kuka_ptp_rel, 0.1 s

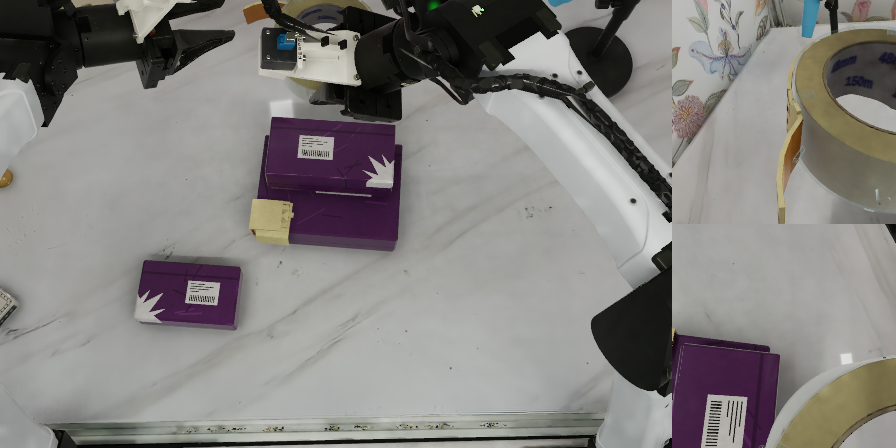R joints 32 113 114 -57 -22 -56, 389 10 221, 23 58 -78, 96 -1 27, 26. L joints -5 105 83 -12 58 43, 460 118 236, 36 -88 -31, -93 -29 -23, 35. Camera -1 5 851, 35 -1 -94, -2 -100 0

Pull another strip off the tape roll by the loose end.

R: GRIP(0.0)
L: PTP_REL {A1 -0.55, A2 0.48, A3 0.29, A4 0.58, A5 -0.56, A6 -0.49}
L: GRIP(33.8)
